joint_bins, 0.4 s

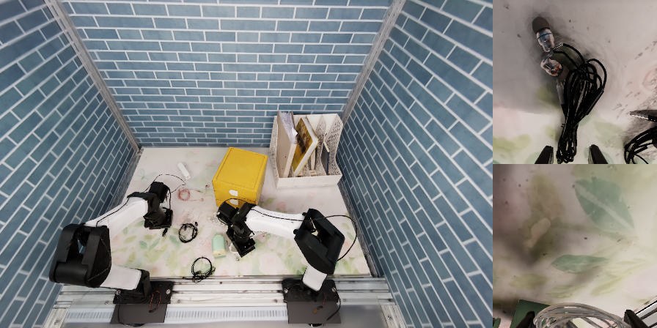R joints 56 98 63 -52 -9 113, 149 -39 51, -11 12 -99, -84 -54 3, 64. L joints -7 85 47 -49 -2 -13, 241 281 44, 7 3 -100, 10 -99 -2, 25. Camera -117 -51 891, 64 -2 -77, -1 -100 2

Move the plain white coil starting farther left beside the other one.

121 121 120 129 127 125 62 118 119 125 126 127 117 118
